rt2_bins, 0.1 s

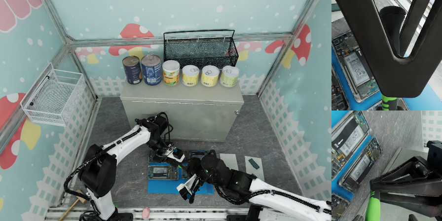R 189 -17 176, 46 69 -56, 30 47 83, 40. L 217 21 139, -39 -61 -70, -83 55 -2, 10. Camera -91 35 908, 62 3 -78, 2 -100 -3

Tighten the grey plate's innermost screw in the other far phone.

0 129 130 127 128 128 128 145 128 128 128 128 128 128 255
